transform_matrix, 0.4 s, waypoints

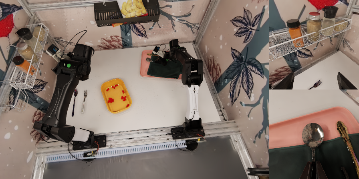R 553 -198 35, 32 63 -71, 88 -48 -3, 6. L 310 357 387, 50 80 -32, 85 -53 0, 69. Camera -170 25 945, 47 -3 -88, -10 -99 -2
right matrix: 0.358 0.877 0.321 0.553 0.610 -0.480 0.631 -0.198 0.707 -0.030 -0.706 0.035; gripper: 0.006
left matrix: 0.168 0.849 0.502 0.310 0.269 -0.529 0.805 0.357 0.948 0.000 -0.317 0.387; gripper: 0.069

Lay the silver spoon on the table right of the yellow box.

right matrix: 0.287 0.878 0.383 0.561 0.598 -0.476 0.644 -0.199 0.748 0.045 -0.662 0.068; gripper: 0.000
left matrix: 0.167 0.849 0.501 0.310 0.268 -0.528 0.806 0.357 0.949 -0.001 -0.316 0.387
